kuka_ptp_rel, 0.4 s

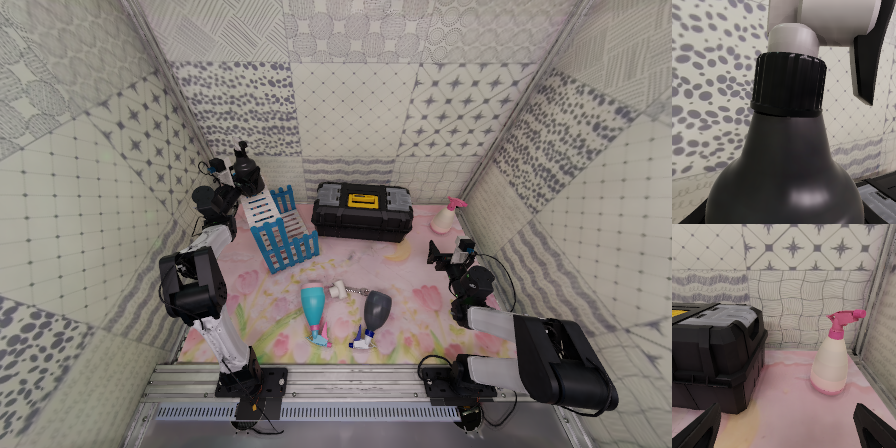R joints -5 80 16 63 -6 0, 376 -325 179, 100 0 -2, 0 -100 0, 94. L joints 15 113 82 53 40 -14, 563 353 359, 86 -43 29, -45 -89 0, 65. Camera -46 61 801, 64 0 -77, 0 -100 0

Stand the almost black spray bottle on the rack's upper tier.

R: GRIP(93.8)
L: GRIP(54.5)
